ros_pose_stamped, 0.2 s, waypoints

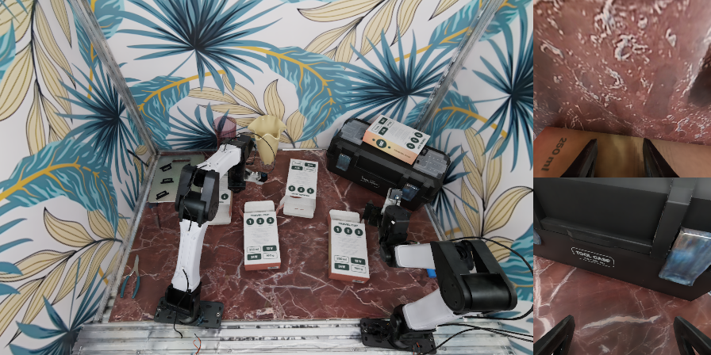R 388 -309 89, 90 -21 -38, -20 -98 4, 90. L 462 240 34, 10 14 -98, -98 -16 -12, 40. Camera -135 55 883, 61 6 -79, 10 -100 0
right_pose: {position: {x: 0.3882, y: -0.3086, z: 0.0891}, orientation: {x: 0.827, y: -0.073, z: 0.553, w: 0.076}}
right_gripper: {position: 0.0897}
left_pose: {position: {x: 0.4618, y: 0.2403, z: 0.0340}, orientation: {x: -0.760, y: 0.644, z: 0.008, w: 0.087}}
left_gripper: {position: 0.0402}

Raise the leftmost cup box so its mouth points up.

left_pose: {position: {x: 0.4511, y: 0.2489, z: 0.0511}, orientation: {x: -0.749, y: 0.657, z: 0.019, w: 0.086}}
left_gripper: {position: 0.0392}
